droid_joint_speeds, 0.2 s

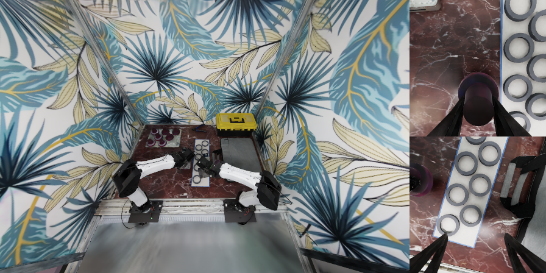R joints 55 78 52 -45 15 37, 201 -96 97, 37 10 -92, 26 -97 0, 93. L joints -48 96 62 -41 -16 -44, 266 74 63, 36 -1 -93, -5 -100 -1, 44. Camera -110 -56 888, 62 -2 -79, -2 -100 2

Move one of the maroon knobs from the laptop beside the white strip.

[0.00, 0.00, 0.00, 0.00, 0.00, 0.00, 0.00, -0.11, 0.22, -0.24, 0.36, -0.03, -0.05, 1.00]
